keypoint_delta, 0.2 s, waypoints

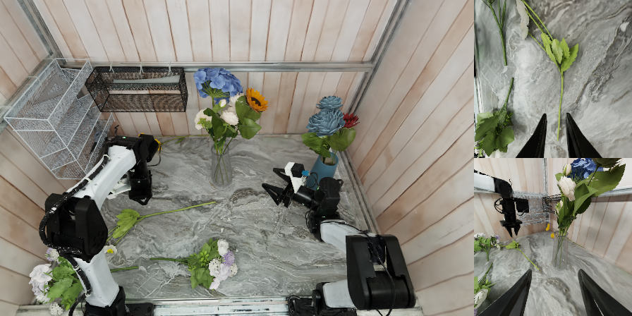R 112 675 465, -83 1 56, 56 2 83, 70. L -315 753 434, -14 99 -9, -25 6 97, 26. Camera 901, 0 77 63, 100 0 0

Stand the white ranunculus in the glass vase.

R500500500498500496503500504 L494526505508500520509505510
